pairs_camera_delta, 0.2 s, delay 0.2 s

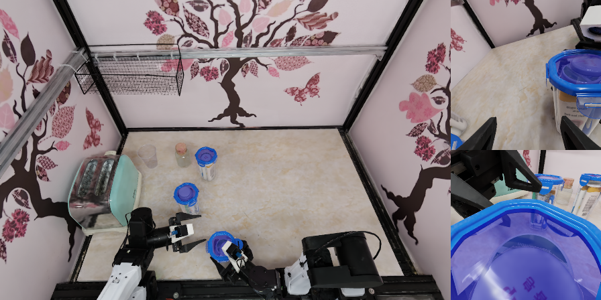R -12 324 758, -74 -36 57, 65 -61 45, 76. L -84 253 753, 92 -10 38, 23 92 -32, 71. Camera 875, -1 -64 -77

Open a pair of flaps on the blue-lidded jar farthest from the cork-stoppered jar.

R: position x=+19 y=-16 z=+5 rotation rx=+0.4 ry=+2.0 rz=+5.1 grip=-12 | L: position x=-6 y=-2 z=-2 rotation rx=+1.2 ry=-0.1 rz=-1.6 grip=+9
